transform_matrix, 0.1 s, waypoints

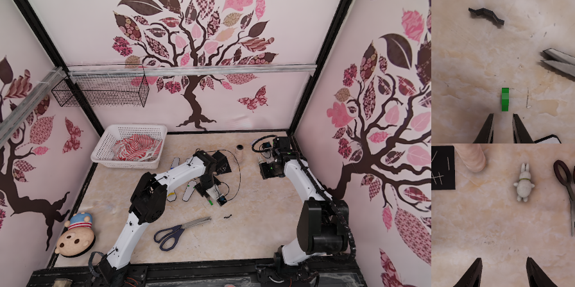R 356 -299 138, 41 8 -91, 19 -98 0, 52. L 293 -38 46, -15 -9 -98, -58 82 2, 23. Camera -128 -49 894, 66 -3 -75, -4 -100 0
right matrix: 0.893 0.190 0.409 0.356 0.171 -0.982 0.082 -0.299 0.417 -0.003 -0.909 0.138; gripper: 0.052
left matrix: -0.802 -0.578 -0.152 0.293 -0.571 0.816 -0.089 -0.038 0.176 0.015 -0.984 0.046; gripper: 0.023

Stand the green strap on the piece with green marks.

right matrix: 0.890 0.191 0.415 0.356 0.174 -0.982 0.078 -0.299 0.422 0.003 -0.907 0.139
left matrix: -0.801 -0.580 -0.151 0.291 -0.572 0.815 -0.091 -0.037 0.176 0.013 -0.984 0.026; gripper: 0.024
